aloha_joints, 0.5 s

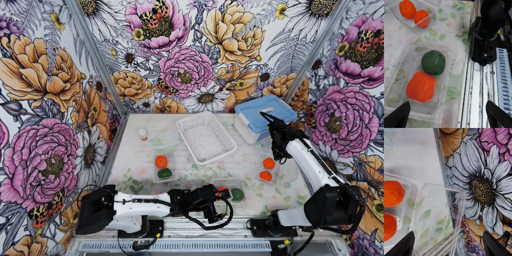R joints 3 83 73 -70 41 5, 275 -404 209, 15 -66 -74, -18 -75 63, 80. L joints -77 74 36 0 1 1, 80 -55 130, 17 -77 -61, -98 -20 -1, 93. Camera -120 74 891, 64 0 -77, 0 -100 0
[-1.336, 1.289, 0.626, 0.004, 0.015, 0.021, 0.99, 0.050, 1.450, 1.269, -1.221, 0.720, 0.095, 0.86]

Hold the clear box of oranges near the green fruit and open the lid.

[-1.336, 1.289, 0.626, 0.004, 0.015, 0.021, 1.00, 0.011, 1.617, 1.430, -1.308, 0.361, -0.156, 0.85]
